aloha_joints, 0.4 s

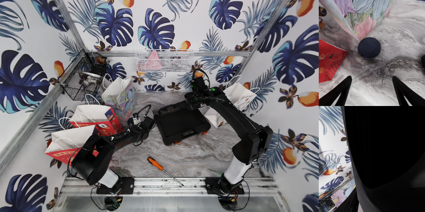R joints 24 106 105 -55 2 92, 437 -121 225, 52 19 -83, -78 -30 -55, 45. L joints -33 92 48 -22 -38 -48, 335 213 64, 59 35 -72, 43 -90 -9, 88. Camera -55 58 798, 63 0 -78, 0 -100 0
[-0.581, 1.606, 0.838, -0.390, -0.657, -0.840, 0.94, 0.416, 1.846, 1.832, -0.967, 0.036, 1.604, 0.48]

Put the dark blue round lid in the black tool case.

[-0.524, 1.685, 0.872, -0.264, -0.780, -0.913, 1.00, 0.409, 1.988, 2.118, -1.058, 0.026, 1.602, 0.48]
